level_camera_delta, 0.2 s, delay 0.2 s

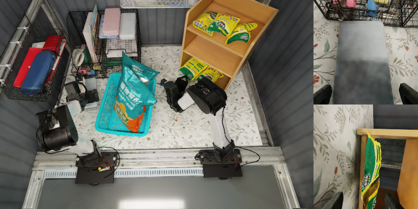R 147 895 622, 43 24 87, 11 -97 21, 54. L -405 885 532, -10 72 69, 99 -1 16, 89. Camera 936, -2 89 46, 100 2 0

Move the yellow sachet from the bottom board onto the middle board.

R505512511498500499499 L500500500500500500501
